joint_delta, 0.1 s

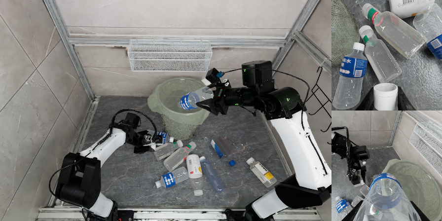R joints 27 91 123 -65 -28 -32, 314 -63 445, 45 76 -48, 89 -39 21, 61. L joints -15 89 60 -43 32 77, 294 133 112, 11 -59 -80, -98 6 -18, 29. Camera -115 74 874, 65 -1 -76, 0 -100 1

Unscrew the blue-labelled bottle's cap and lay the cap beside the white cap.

R487547521540584605460 L515532552402385587471
